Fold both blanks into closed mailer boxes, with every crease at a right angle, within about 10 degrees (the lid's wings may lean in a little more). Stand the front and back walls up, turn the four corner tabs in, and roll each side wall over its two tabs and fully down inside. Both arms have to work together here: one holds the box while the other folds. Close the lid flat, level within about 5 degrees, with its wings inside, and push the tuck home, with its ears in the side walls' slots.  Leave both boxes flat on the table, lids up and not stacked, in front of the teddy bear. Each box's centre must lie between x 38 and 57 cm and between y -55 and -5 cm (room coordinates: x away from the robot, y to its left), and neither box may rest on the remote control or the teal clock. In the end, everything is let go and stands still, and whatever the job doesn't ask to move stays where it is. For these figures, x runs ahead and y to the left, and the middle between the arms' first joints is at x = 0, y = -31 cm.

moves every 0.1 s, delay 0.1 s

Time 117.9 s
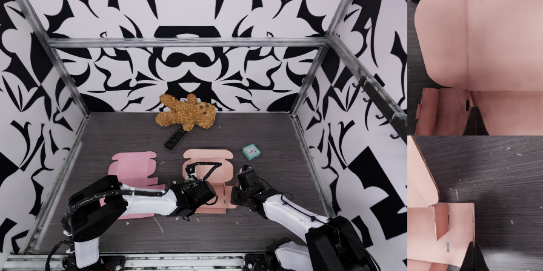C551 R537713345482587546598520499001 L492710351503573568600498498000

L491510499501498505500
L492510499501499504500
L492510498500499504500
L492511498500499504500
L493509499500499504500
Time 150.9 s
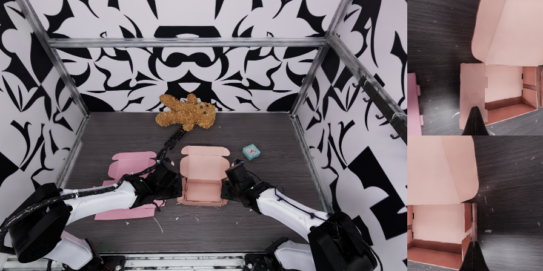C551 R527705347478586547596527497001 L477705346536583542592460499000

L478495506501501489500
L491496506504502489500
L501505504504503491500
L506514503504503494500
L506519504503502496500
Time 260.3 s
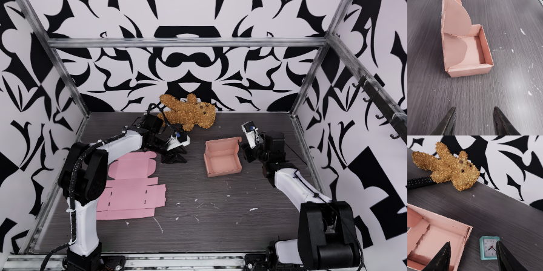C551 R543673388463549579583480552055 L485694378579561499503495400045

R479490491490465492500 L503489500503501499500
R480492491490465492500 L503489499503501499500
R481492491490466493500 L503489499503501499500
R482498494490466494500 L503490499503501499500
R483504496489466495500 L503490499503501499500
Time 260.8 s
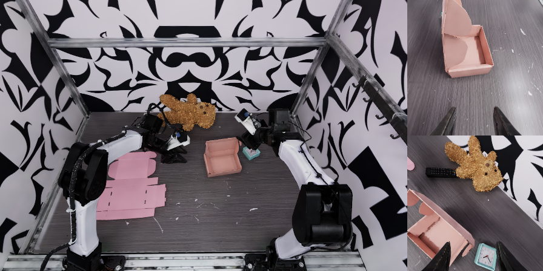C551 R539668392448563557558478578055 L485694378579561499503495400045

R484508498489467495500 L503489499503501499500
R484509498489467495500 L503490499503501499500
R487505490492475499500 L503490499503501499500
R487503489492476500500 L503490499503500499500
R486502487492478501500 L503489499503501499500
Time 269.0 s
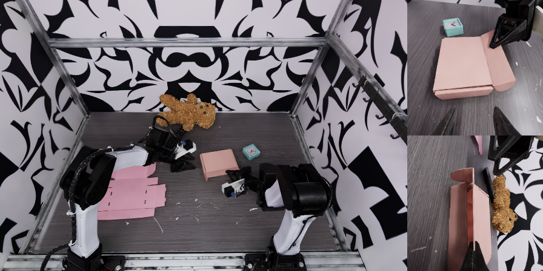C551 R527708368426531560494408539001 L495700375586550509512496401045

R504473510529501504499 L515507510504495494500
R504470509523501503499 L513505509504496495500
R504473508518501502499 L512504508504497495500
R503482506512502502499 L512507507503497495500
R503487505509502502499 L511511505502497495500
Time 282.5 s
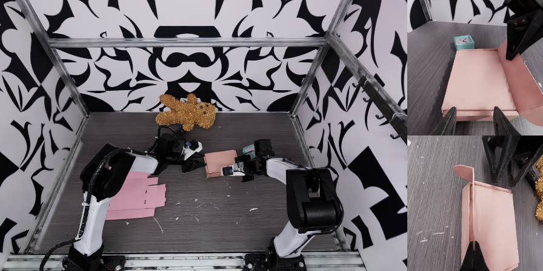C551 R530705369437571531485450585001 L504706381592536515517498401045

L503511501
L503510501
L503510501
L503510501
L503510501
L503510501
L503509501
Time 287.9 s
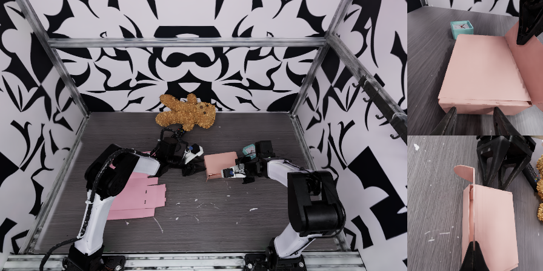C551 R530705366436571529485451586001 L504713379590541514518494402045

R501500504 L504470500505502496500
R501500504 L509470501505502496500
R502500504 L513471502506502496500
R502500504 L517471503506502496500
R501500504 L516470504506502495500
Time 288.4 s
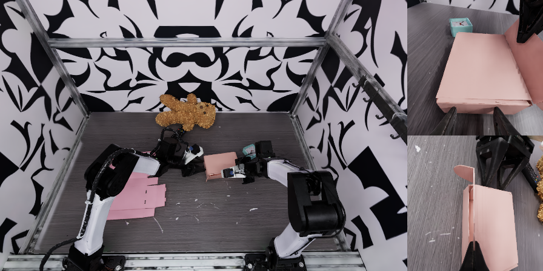C551 R530705366436571529485451586001 L504713379589542514519493402045

R501500504 L515470503506502495500
R500499504 L514472502506503494500
R500499504 L513474502506503494500
R499499503 L513476502506503494500
R499499503 L513478502506503494500
R499499503 L513480502506503494500
R499499503 L513482502506503494500
R499499503 L513484502506503494500
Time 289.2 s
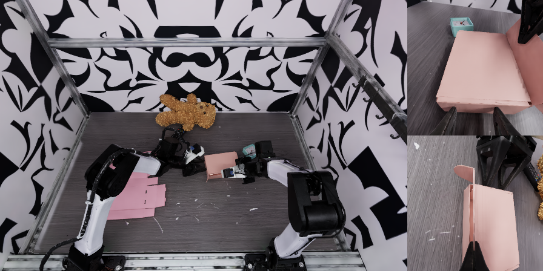C551 R530705366437572530485451586001 L505713380589543515519494402045

R499499503 L513486502506503494500
R499499502 L513485501506503494500
R499499500 L513484501505503495500
R499499499 L512484500505503495500
R499499498 L512484500505503495500
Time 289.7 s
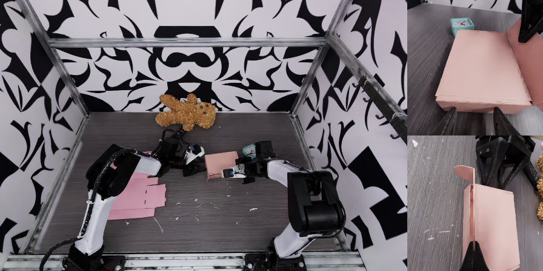C551 R530705366437571531485450585001 L505714380589542515519495402045

R499499497 L512484500505503495500
R500499496 L512484500505503495500
R499499496 L512484500504503495500
R499499496 L512483501504503495500
R499500497 L511484501504503495500
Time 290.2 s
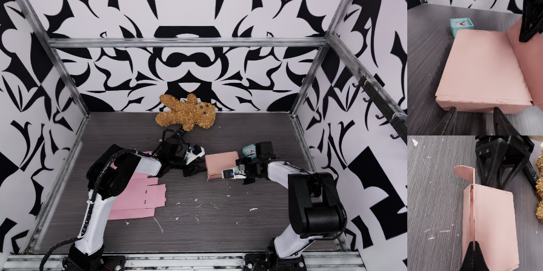C551 R531705366438571532485449585001 L505714380590542515519495402045

R498500497 L510483501504502495500
R498500497 L510484501504502495500
R498500497 L510483501504502495500
R498500497 L510484501504502495500
R498500497 L510484500504503495500
R498499497 L510483500504503496500
R498500497 L510484500504503496500
R498499497 L509484500504502496500
R498499497 L509484501504502496500
R498499497 L509484500504502496500
R498499497 L509483500504503496500
R498499497 L509484501504502496500
R498499498 L509484501504502496500
R498500498 L509484500504502496500
R498500498 L509484501504502496500
R498500498 L509483501504502496500
R498500498 L509484501504502496500
R498500498 L509484501504502496500
R498500498 L509484501504502496500
R498499498 L509484501504502496500
R498500498 L509483501504502496500
R498499498 L509484501504502496500
R499499499 L508484501504502496500
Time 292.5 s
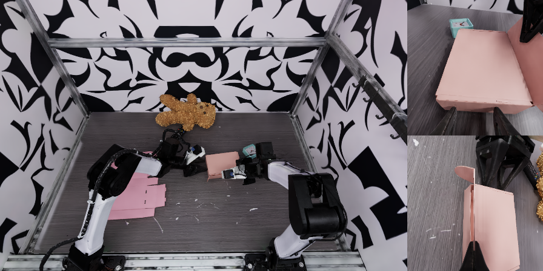C551 R531705366438572532485450585001 L506714380590542515518496402045

R498499499 L508484501504502496500
R498499499 L508484501504502496500
R498499499 L508484502504502496500
R498499499 L508484502504502496500
R498499499 L496478498504503496500
R497499499 L484472493503505496500
R497499499 L485462493503505496500
R498499500 L487453494503504496500
R501500502 L492449497503503497500
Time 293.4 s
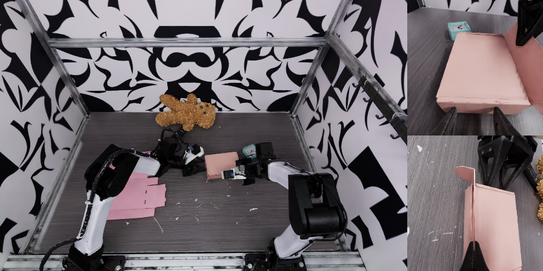C551 R530705365435570530486450586001 L504708379591540514516497401045

R502501503 L493451496502502498500
R503501503 L494464496
R503502503 L494475497
R504502503502501497499 L499485499
R504502503502501497499 L504489500
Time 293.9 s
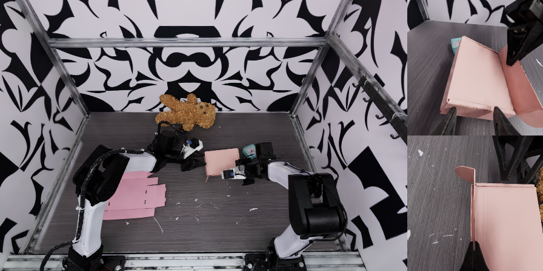C551 R529705364435570529486451586001 L504700379591539514516497401045

R504502504502501497499 L508490500
R504502504503500497499 L510492501
R504502504503500497499 L511495501
R503502503503499496499 L511498501
R501502502503498496499 L512499500
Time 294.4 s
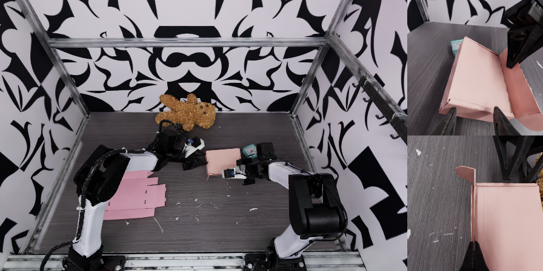C551 R530705365435570531489452587001 L506699380591539514516498401045

R500502502503498497499 L513499499
R499501502503497497499 L513498498
R498500501503497498499 L511496497501503498500
R498500501504496498499 L510494495501503498500
R497499501504496499499 L509493495502504498500
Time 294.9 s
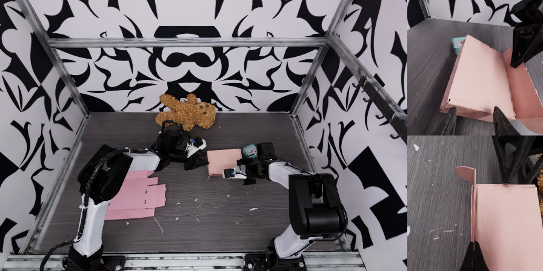C551 R531705365437571531489452587001 L507701381591540515518496402045

R497499501504496499499 L509492495502504498500
R497499501504496499499 L509492495502504498500
R497499501504496499499 L509492495502504498500
R497499501504496499499 L509493494502504498500
R496499501504496499499 L508493494502504498500
R496499501504496499499 L501493494502504498500
R496499501504496499499 L494493494502504498500
R496499501504496499499 L490493493502504498500
R496499501504496499499 L490493492502504498500
R497499501504496499499 L487493492502504498500
R498499502503497499499 L487490493502504497500
R499499503 L486487493503504497500
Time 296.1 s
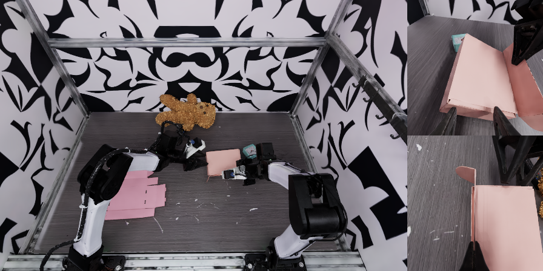C551 R530705365436571530486451586001 L505703380590541514518496402045

R500499503 L486486493503504497500
R502499504 L485485494503503497500
R503500504 L484483494503503497500
R504500505 L486483495503503497500
R505501505500503498499 L488484496503503497500
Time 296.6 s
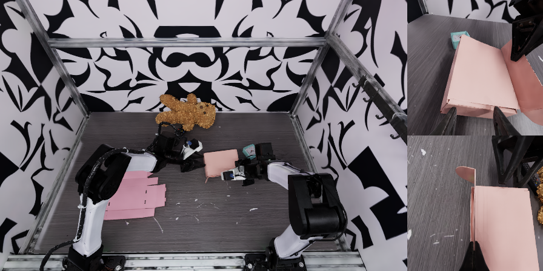C551 R529705364434569529484449585001 L503703379591540513516495401045

R507501506500504498499 L490485497503502498500
R507501506500504498499 L491486497503502498500
R507502506500504498499 L490486498503502498500
R507502506500504498499 L491486498503501498500
R507502506500504498499 L491486497503501498500
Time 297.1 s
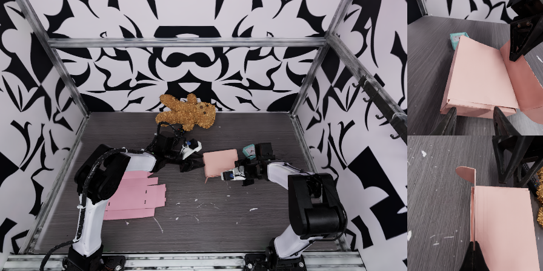C551 R529705364434569529484449585001 L503703379591540513515496401045

R507502506500504497499 L491486497503501498500
R507502506500504497499 L491486498502501498500
R507502506500504498499 L491486498502501498500
R507502506500504498499 L491486498502501498500
R507502506500504497499 L491486498
R507502506500504497499 L491486498
R507502506500504498499 L491486498
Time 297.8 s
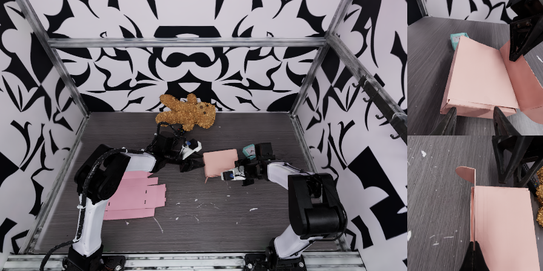C551 R529705364434569529484449585001 L503702379591539513515496401045

R507502506500504498499 L492488498
R508502506500504497499 L494493498
R509503506500504497499 L495500499
R510503506500505496499 L496505499
R511504507499506496499 L495507500
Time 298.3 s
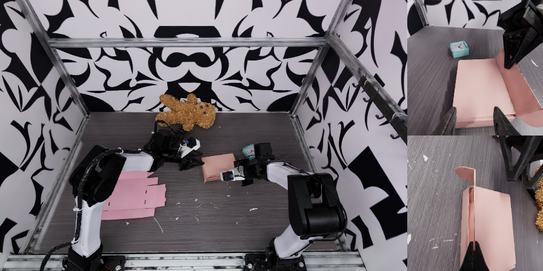C551 R527704363432568528483448584001 L502697378593536512513499401045

R512504507499506496499 L495507500498499502500
R512504507499506496499 L495507500498499502500
R512504507499506495499 L495507500498499502500
R512505508499507495499 L495507500498499502500
R512505508499507495499 L495508501497499502500
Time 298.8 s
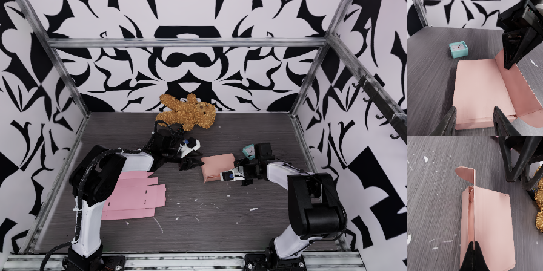C551 R527704363432568528482448584001 L502697378593535511512500401045

R513505508499507495499 L495508501497499502500
R513505508499507495499 L495508501497498502500
R513505508499507495499 L495508501497498502500
R513505508499507495499 L495508501497498502500
R513505508499507495499 L497509499497497502500
R513505508499507495499 L499509497497495501500
R513505508499507495499 L500510496497494501500
R511504507499506496499 L500508499498494501500
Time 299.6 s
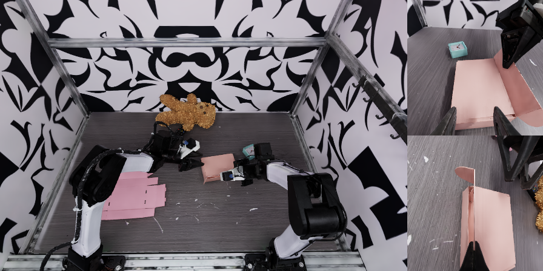C551 R527704363433568528483449584001 L502698376593535512513499401045

R509503506500505496499 L503506500498493500500
R508502505500503497499 L503506500498492500500
R507501505500503498499 L503507499498491500500
R506501505501502498499 L502506501498492501500
R506501504 L500507504498493501500
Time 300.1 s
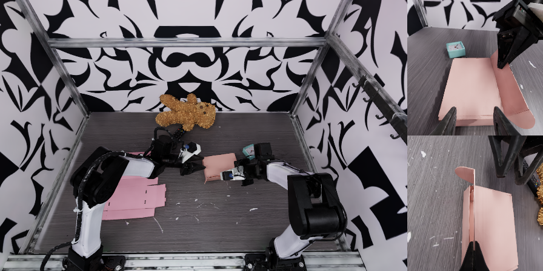C551 R528705364434570529484450585001 L504699373593533514515499401045

R506501504 L499509507498493501500
R506501504 L497511507498494502500
R506501504 L497516506497494502500
R505501504 L497520505497495503500
R504501504 L497522504496495503500
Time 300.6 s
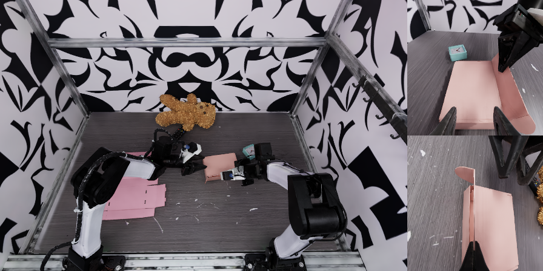C551 R529705364435570530484450585001 L505697375594530517517502401045

R503500503 L497526503495495504500
R502500503 L496530503495495504500
R502500503 L496533503494495505500
R501500502 L496536502493495505500
R501500502 L496537502493495505500
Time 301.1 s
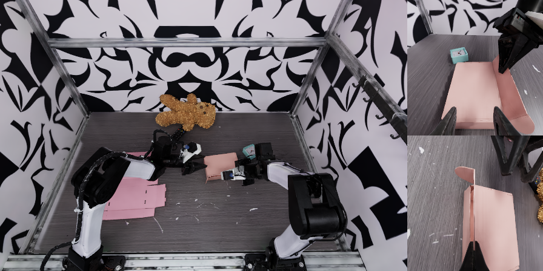C551 R529705364436570530484450585001 L505698375594529517517504402045

R501500502 L496537502493495505500
R501500502 L496537502493495505500
R501500502 L496536502493495505500
R501500502 L496536502493495505500
R501499502 L496536501493495505500
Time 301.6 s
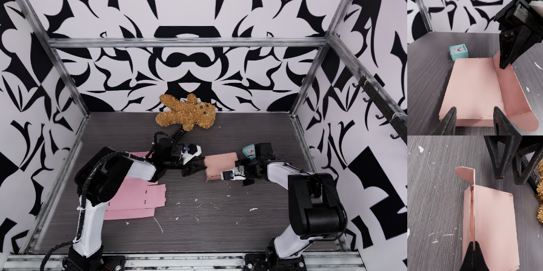C551 R529705365436571530484449585001 L505701375594529517517503402045

L496534501493496505500
L496532501493496505500
L496530501493496505500
L496529502494496504500
L496529501494496504500
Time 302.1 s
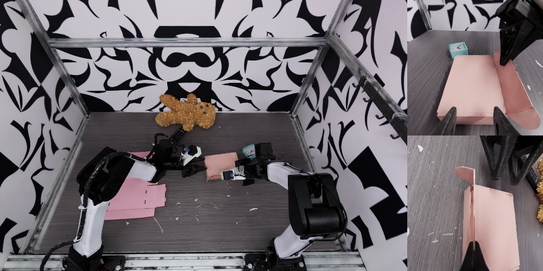C551 R530705365436571530485449585001 L505702375594529517517503402045

L496529501494496505500
L496529501493496505500
L496529501493496505500
L496528501493496505500
L496529501493496505500
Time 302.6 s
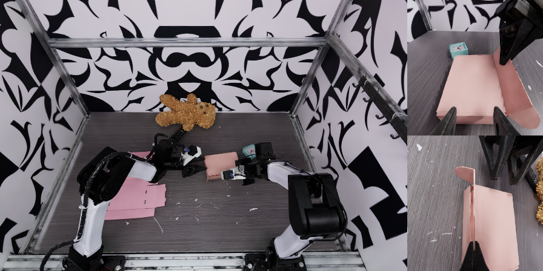C551 R530705365436571531484449584001 L505702375594529518517504402045

L496529501493496505500
L495529501493496505500
L495529501493496505500
L496529501493496505500
L496529501493496505500
L496528501493496505500
L496529501493496505500
L496529501493496505500
L496529501493496505500
L495529501493496505500
L496528501493496505500
L496525501494496504500
L496520501495496504500
L496519501495496504500
L496519501495496504500
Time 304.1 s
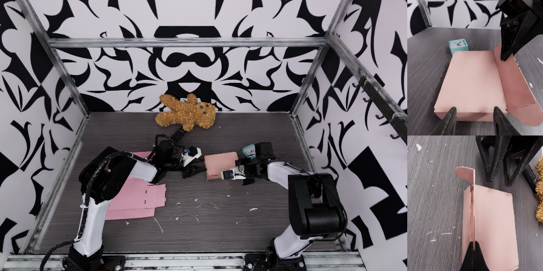C551 R530705365436571531484449585001 L505704375594531518518502402045

L496519500495497503500
L497519500495497503500
L497519500495497503500
L499517501495498503500
L501516503495498503500
L503514504495499503500
L506512505495500503500
L506511505495500503500
L506511505495500503500
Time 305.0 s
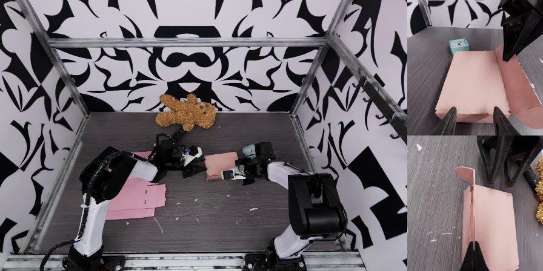C551 R530705365436571531484449585001 L506704377594531518518502402045

L505512504495501503500
L506513504495501503500
L507512503495502503500
L506513502495502503500
L504515500495501503500
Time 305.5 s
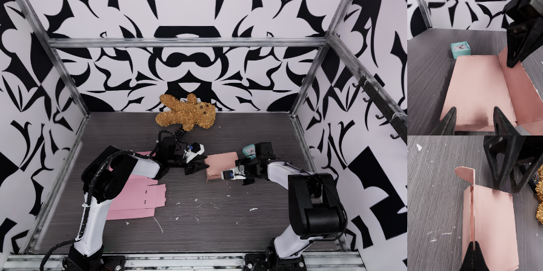C551 R530705365436571531484449585001 L508703378594531517517502401045

L502518499495501503500
L501520498495501503500
L501520499496501503500
L501519499496500503500
L501518499497500503500
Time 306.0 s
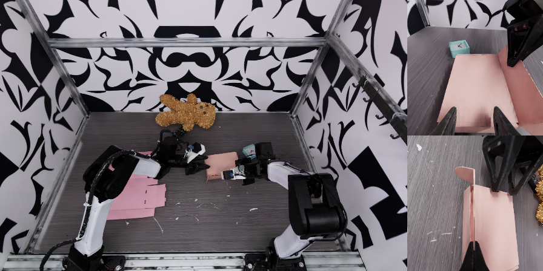C551 R530705365436571531484449585001 L508705378594532516516500401045

L501518500497500503500
L501519500497500503500
L500518500497500502500
L501515501498500502500
L501513501
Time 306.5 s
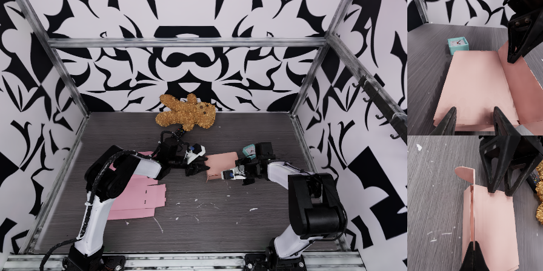C551 R530705365436571531484449585001 L508706378593533515516499401045

L501512501
L501511501
L501512501
L501512501
L501512501
L501512501
L501511501
L501510501
L500509501
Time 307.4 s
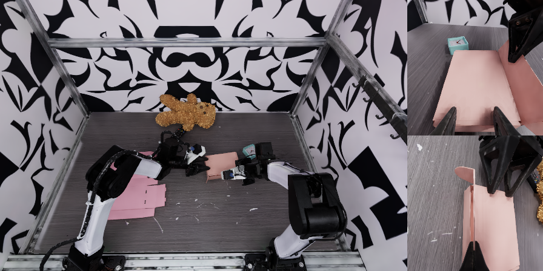C551 R530705365436571530484449585001 L509707378594532515516500401045

L499510500
L499510500498500502500
L499509500498499502500
L499510500498499502500
L499510500498499502500
L499509500498499502500
L499510500498499502500
L499510500498499502500
L499510500498499502500
L499510500498499502500
L499510500498499502500
L499509500498499502500
L499509500497499503500
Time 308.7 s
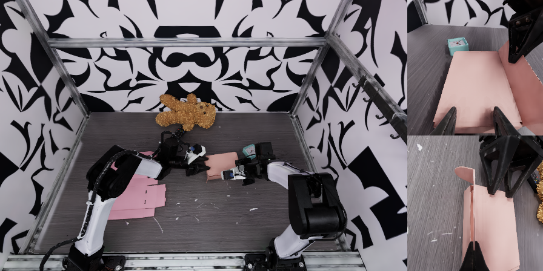C551 R530705365436571531484449585001 L509707378594532515515500401045

L498509499497499503500
L498509499497499503500
L498509499497499503500
L498509499497499503500
L498509499497499503500
L498509499497499503500
L498509499497499503500
L498509499497499503500
L498508499498499502500
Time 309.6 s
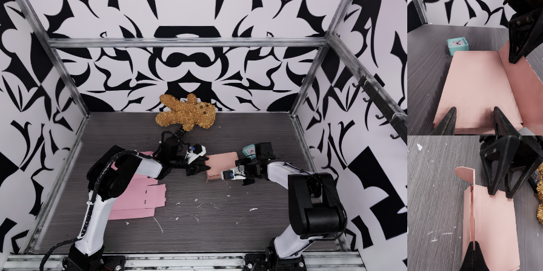C551 R530705365436571531484449585001 L509707378594532514515500401045

L498508499498499502500
L498508499498499502500
L497508499498499502500
L497510499498499502500
L498511499498499502500
L498513499498499502500
L497514499498499502500
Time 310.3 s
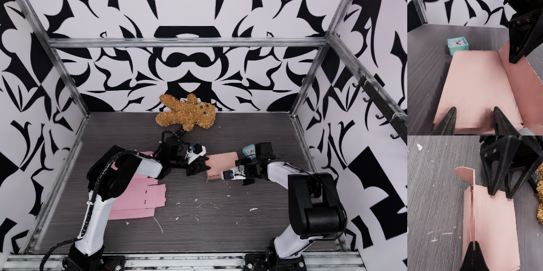C551 R530705365436571531484449585001 L509707378594532514515500401045

L497514499498499502500
L497514499498499502500
R499500499 L497513498497498503500
R500500497 L497513498497498503500
R500501496 L496514498497498503500
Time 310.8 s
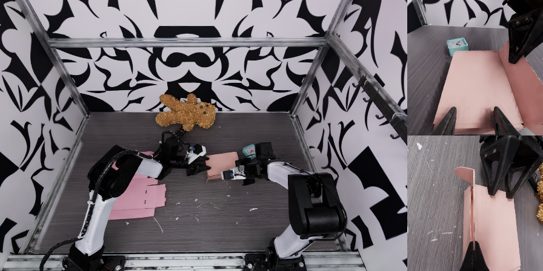C551 R530705365437571531484449585001 L510707379594531514515501401045

R500501495 L496514498497498503500
R500501493 L496514498497498503500
R500501492 L496514498497498503500
R500501492 L496513498497498503500
R500501493 L496514499497498503500
R500502493 L496514499497498503500
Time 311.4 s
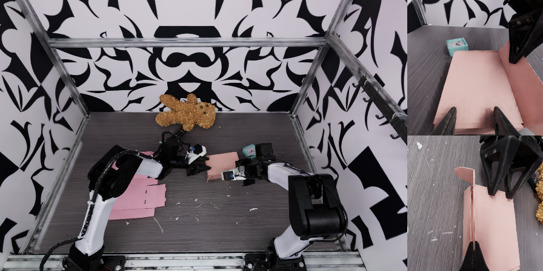C551 R530705365437571532484448584001 L510707378594531514514501401045

R500502493 L496513499497498503500
R500501493 L496513499497498503500
R500502493 L496514499497498503500
R500501493 L496513499497498503500
R500501493 L496513499497498503500
R500501493 L496513499497498503500
R500502493 L496514499497498503500
R500501493 L496514499497498503500
R500501494 L496513499497498503500
R499502494 L496513499497498503500
R499502494 L496513499497498503500
R500502494 L496513498497499503500
R500501494 L496513499497499503500
R499502494 L496513499497498503500
R500501494 L496513499497498503500
R500502494 L495513499497498503500
R499502494 L496513499497498503500
R499502494 L496513499497499503500
R500502494 L496513499497499503500
R499501494 L496513499497498503500
R499501494 L496513499497498503500
R499501494 L495513499497498503500
R500502494 L495513499497498503500
R500502494 L496513499497498503500
R499502495 L495513499497498503500
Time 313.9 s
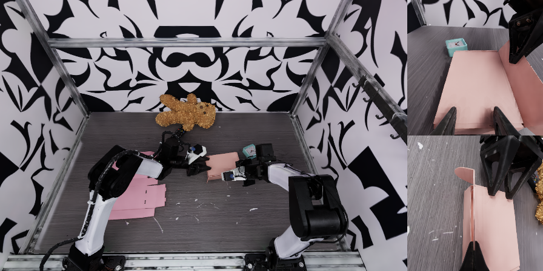C551 R530705364437570532485448584001 L510707378594531513514501401045

R499502495 L495513499497498503500
R499502495 L495513499497498503500
R499501495498500501524 L495513499497498503500
R499502495498500501523 L495513499497498503500
R500502496498500500516 L495513499497498503500
R502505498 L495513499497498503500
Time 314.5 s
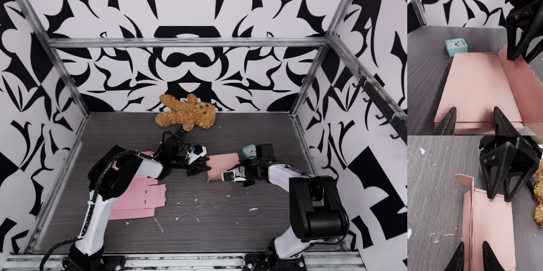C551 R529704364434569531485447584023 L510707378594531513514501401045

R503506498498501498500 L495513499497498503500
R503506499498502498500 L495513499497498503500
R504506499498502497500 L495513499497498503500
R504506499498502497500 L495513499497498503500
R511499496498502497500 L495513499497498503500
R517492492498502497500 L495513499497498503500
R523485490498502497500 L495513499497498503500
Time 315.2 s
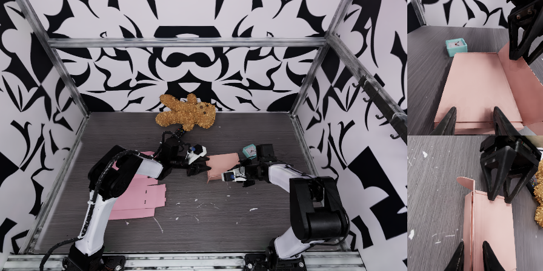C551 R532702362434569531486448584023 L510707378594531513514501401045

R525483489498501497500 L495513499497498503500
R516490489496506501477 L495513499497498503500
R507497489494512505477 L495513499497498503500
R501503488492518509492 L495513499497498503500
R500506489491522511500 L495513499497498503500
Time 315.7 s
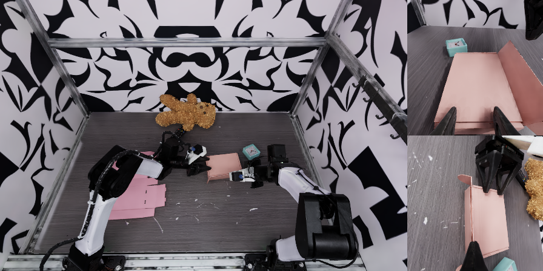C551 R535698356434566536498451587000 L510707378594531513514501401045

R500504495492524511500 L495513499497498503500
R500501499493525512500 L495513499497498503500
R500500501494526512500 L495513499497498503500
R500501501493527512500 L495513499497498503500
R501503504493527511500 L495513499497498503500
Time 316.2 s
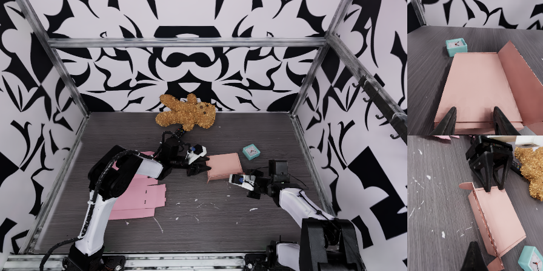C551 R534698351434559546525460588000 L510707378594531513514501401045

R504504508494529510500 L495513499497498503500
R505507512494529510500 L495513499497498503500
R506508514494530510500 L495513499497498503500
R507507517495531510500 L495513499497498503500
R507506519497531510500 L495513499497498503500
